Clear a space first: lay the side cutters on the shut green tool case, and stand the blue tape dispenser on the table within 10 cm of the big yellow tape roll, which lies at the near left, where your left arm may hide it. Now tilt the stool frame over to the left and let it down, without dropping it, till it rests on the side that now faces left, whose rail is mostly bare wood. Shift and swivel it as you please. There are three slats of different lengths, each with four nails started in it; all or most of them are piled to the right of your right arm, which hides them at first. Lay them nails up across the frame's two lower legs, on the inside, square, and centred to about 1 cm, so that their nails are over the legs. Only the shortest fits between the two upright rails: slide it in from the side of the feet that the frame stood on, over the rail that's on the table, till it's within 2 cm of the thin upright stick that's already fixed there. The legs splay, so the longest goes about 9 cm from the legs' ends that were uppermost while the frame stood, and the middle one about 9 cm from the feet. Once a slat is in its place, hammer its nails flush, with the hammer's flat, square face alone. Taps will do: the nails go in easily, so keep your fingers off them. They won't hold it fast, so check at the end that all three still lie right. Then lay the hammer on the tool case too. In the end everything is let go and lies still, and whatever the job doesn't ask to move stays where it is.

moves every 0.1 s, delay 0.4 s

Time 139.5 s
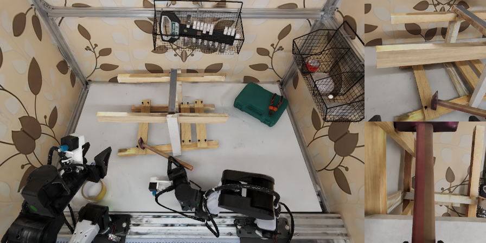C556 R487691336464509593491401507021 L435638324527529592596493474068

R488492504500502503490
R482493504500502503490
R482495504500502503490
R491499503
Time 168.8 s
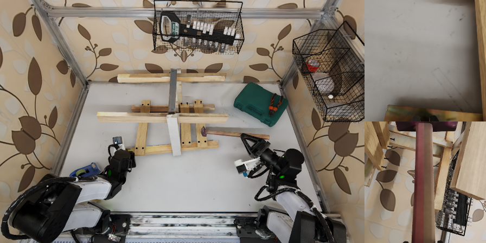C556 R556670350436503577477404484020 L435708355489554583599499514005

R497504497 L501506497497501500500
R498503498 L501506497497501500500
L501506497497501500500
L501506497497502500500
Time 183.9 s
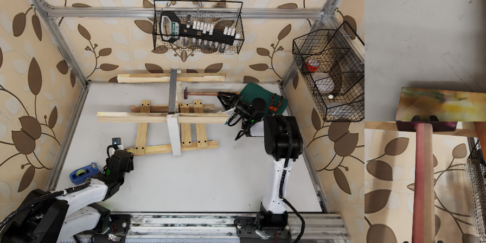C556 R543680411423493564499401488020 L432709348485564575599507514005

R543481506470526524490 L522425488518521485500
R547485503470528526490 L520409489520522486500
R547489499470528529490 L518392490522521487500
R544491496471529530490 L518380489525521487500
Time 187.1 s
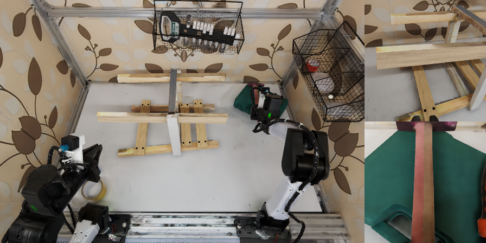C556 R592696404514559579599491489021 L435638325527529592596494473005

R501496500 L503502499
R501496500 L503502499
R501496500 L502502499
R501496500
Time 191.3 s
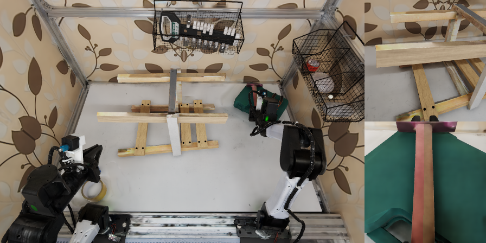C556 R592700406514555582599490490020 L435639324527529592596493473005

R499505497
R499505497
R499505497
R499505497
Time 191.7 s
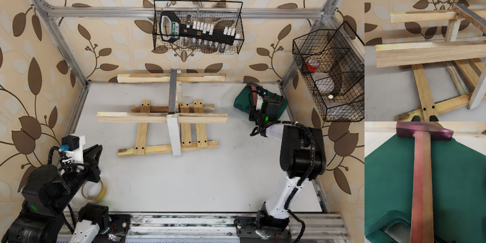C556 R592700406515555582599489489041 L435639324527529592596493473005

R499503498
R499502499
hold
hold
R499492498499500501500
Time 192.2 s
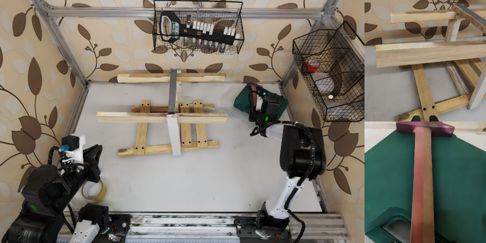C556 R592701406515556582599489489041 L435639324527529592596493473005

R498484496497500501500
R497474486497500501500
R496464477
R494457459
R491458443502500501500
R489470429500500501500
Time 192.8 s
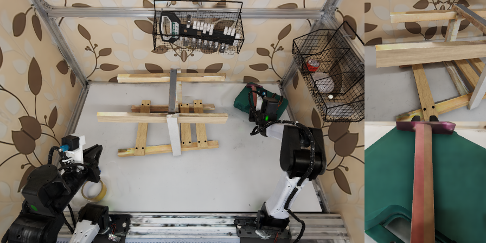C556 R592701405515558580599489490041 L435639324527529592596493473005

R489477426
R489485428
R489489430
R489493440
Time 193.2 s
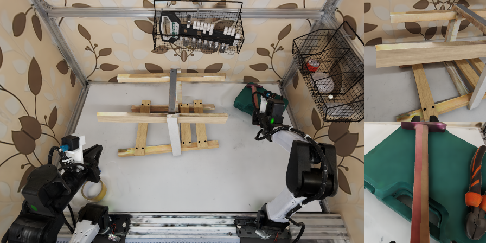C556 R591691394515559579599489490041 L435639324527529592596493473005

R490496447
R492497460502500500500
R493498468503500500500
R496499481
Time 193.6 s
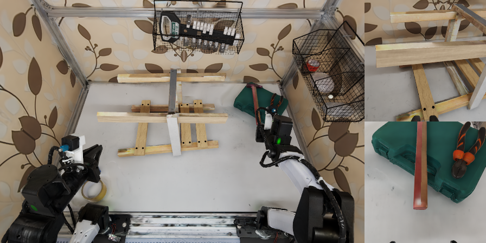C556 R588685368515559579599489490041 L435639324527529592596493473005

R497499491
R499499497
R499499498
R499498499
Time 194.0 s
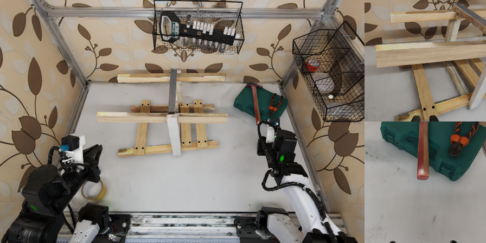C556 R586684355514557581599489490041 L435639324527529592596493473005

R499498499
R499497499
R499496500
R500496501
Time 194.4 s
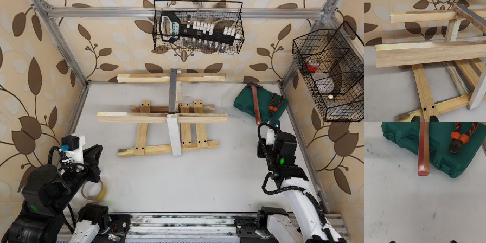C556 R585684354514558580599489491041 L435639324527529592596493473005

R500498501
hold
hold
R500498501
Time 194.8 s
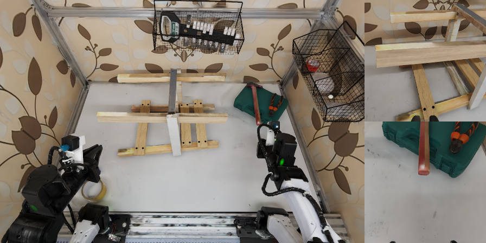C556 R585684353514557581599489490041 L435639324527529592596493473005

L496485501503498500540
L492470502505495500540
L487452505507492500536
L484446507507490501515
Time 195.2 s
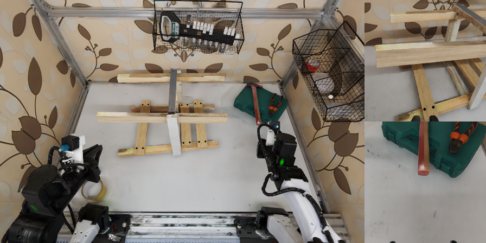C556 R585684353514557581599489490041 L435639324527529592596493473005

L482451509506488501508
L482458508505489502500
L485469507504490502500
L487476506503492502500
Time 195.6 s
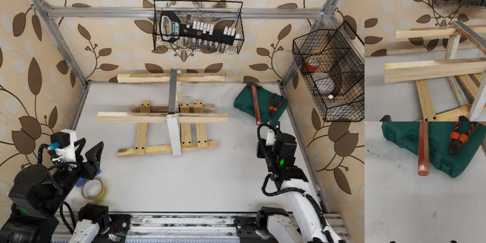C556 R585684353514557581599489490041 L434629324526523594597494475051

L491489505501494502500
L494497505499496501500
L496503505498498501500
L497504505
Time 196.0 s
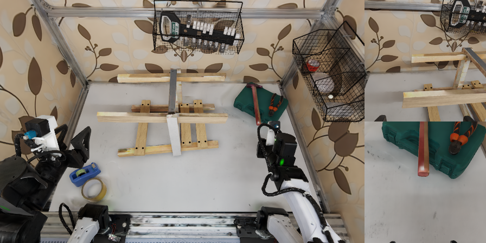C556 R585683353514557581599489490041 L429611325515514598599496485059

L498504504
L502504504
L504504503499502502500
L503503502
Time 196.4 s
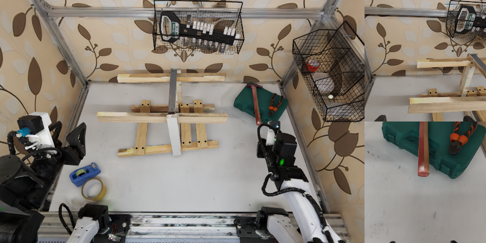C556 R585683353514557581599489490041 L427608326511513599599496490059

L500502501
L495502501499497501500
L492502501499495500500
L495502501
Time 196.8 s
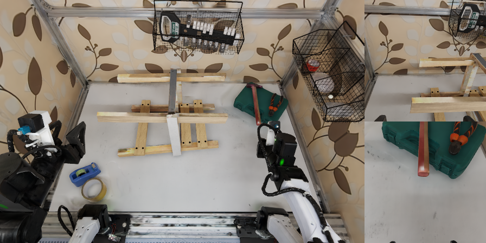C556 R585683353514557581599489490041 L428609326512514598599496488059

L500502500
L501502500
L502502500
L501502500
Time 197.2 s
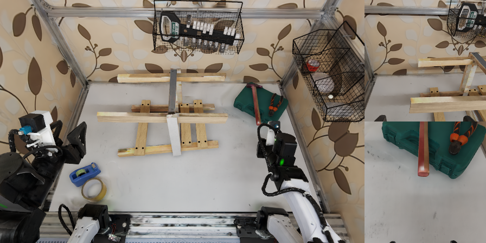C556 R585683353514557581599489490041 L427609327511514598599497489059

hold
hold
hold
hold
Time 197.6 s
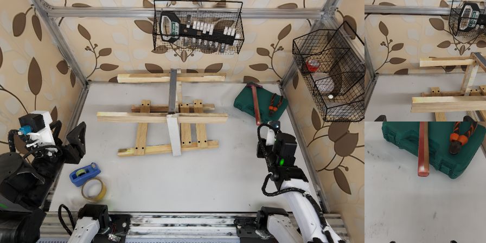C556 R585683353514557581599489490041 L427609327510514598599497490059

hold
hold
hold
hold
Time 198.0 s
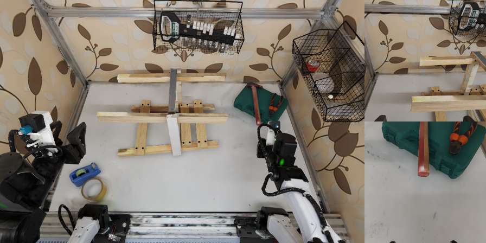C556 R585683353514557581599489490041 L427609326510515598599497490059

hold
hold
hold
hold
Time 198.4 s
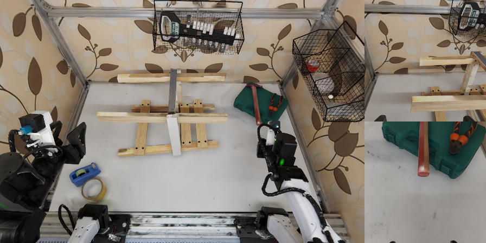C556 R585683353514557581599489490041 L427609326510515598599497490059

hold
hold
hold
hold
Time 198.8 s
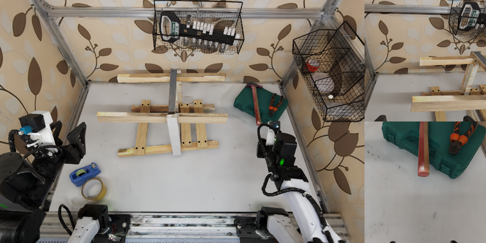C556 R585683353514557581599489490041 L427609327510515598599497490059

done
